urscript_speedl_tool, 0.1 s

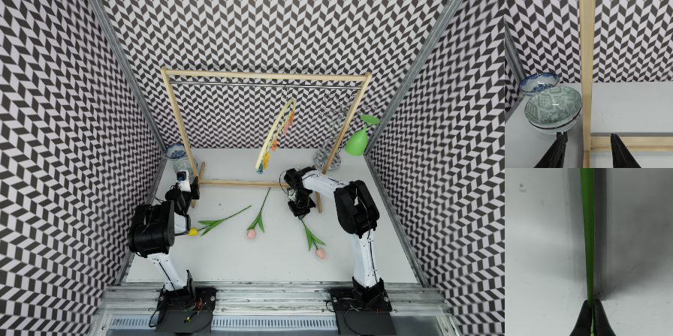R 213 886 426, 8 97 -22, 94 0 33, 3. L -271 769 552, 5 13 99, 100 -1 -5, 45. Camera 902, 0 78 62, 100 0 0

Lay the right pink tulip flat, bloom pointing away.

speedl(in_tool([-0.053, -0.030, -0.057, -0.16, -0.01, -0.71]), a=5) # right
rq_move(255) # right
speedl(in_tool([0.000, 0.000, 0.000, 0.00, 0.00, 0.00]), a=5) # left
rq_move(132) # left
